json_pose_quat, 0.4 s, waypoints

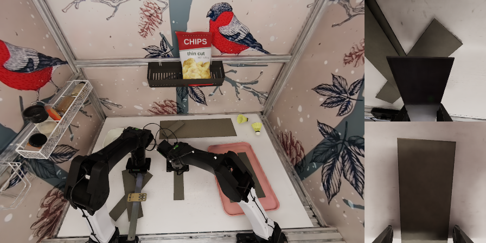R 334 38 14, 25 0 -97, 2 -100 1, 62. L 261 218 86, -26 9 -96, 1 -100 -10, 27. Camera -62 18 811, 68 -1 -73, -2 -100 -1
{"right": {"position": [0.334, 0.038, 0.014], "rotation": [0.002, 0.992, 0.008, 0.125], "gripper": 0.062}, "left": {"position": [0.261, 0.218, 0.086], "rotation": [0.047, -0.990, -0.012, 0.132], "gripper": 0.027}}

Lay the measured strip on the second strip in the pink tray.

{"right": {"position": [0.333, 0.037, 0.032], "rotation": [0.008, 0.993, 0.008, 0.118], "gripper": 0.040}, "left": {"rotation": [0.048, -0.990, -0.008, 0.131], "gripper": 0.013}}
